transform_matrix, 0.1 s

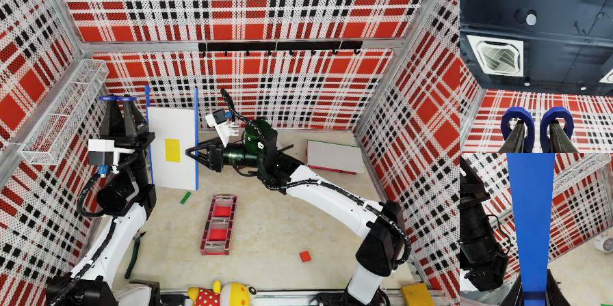R 300 158 399, 15 99 -4, 85 -15 -51, 16. L 274 273 584, 39 -3 92, -9 -100 1, 25. Camera -112 57 890, 63 0 -77, -1 -100 -1
right matrix: 0.505 0.850 0.151 0.300 -0.043 -0.149 0.988 0.158 0.862 -0.506 -0.039 0.399; gripper: 0.016
left matrix: -0.915 -0.094 0.391 0.274 0.091 -0.995 -0.028 0.273 0.392 0.010 0.920 0.584; gripper: 0.025

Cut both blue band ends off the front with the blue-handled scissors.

right matrix: 0.475 0.870 0.135 0.291 -0.058 -0.122 0.991 0.156 0.878 -0.478 -0.007 0.415; gripper: 0.000
left matrix: -0.909 -0.122 0.399 0.276 0.113 -0.993 -0.047 0.269 0.402 0.002 0.916 0.581; gripper: 0.000
